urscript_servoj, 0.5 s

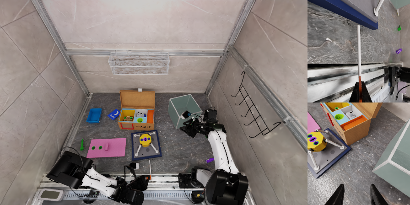R joints -11 64 50 -48 -43 -52, 269 -243 201, 47 60 -65, 79 -62 0, 39. L joints -107 94 28 12 -43 -111, 15 -22 39, 52 -60 -60, 8 -67 74, 2. Camera -131 -48 905, 65 -1 -76, 0 -100 1
servoj([-0.1889, 1.1223, 0.8800, -0.8369, -0.7462, -0.9081]) # right
rq_move(149) # right
servoj([-1.8637, 1.6368, 0.4879, 0.2049, -0.7539, -1.9320]) # left
rq_move(249) # left

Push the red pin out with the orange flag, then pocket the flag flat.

rq_move(147) # right
servoj([-1.7897, 1.7105, 0.5398, 0.2071, -0.9191, -1.9208]) # left
rq_move(255) # left
